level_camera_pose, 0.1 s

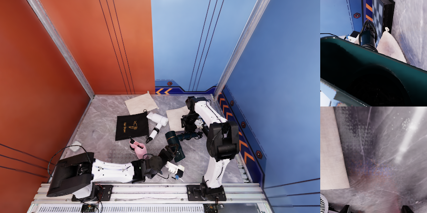R 158 697 387, -22 97 -13, 20 -9 -98, 51. L 75 643 241, 71 23 67, -25 97 -7, 64. Camera 793, 0 76 65, 100 1 0
R539674347478597487520491402051 L519661310571523567475597493064

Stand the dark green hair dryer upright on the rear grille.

R546674341477597493509495401052 L519661310571523566474596493024
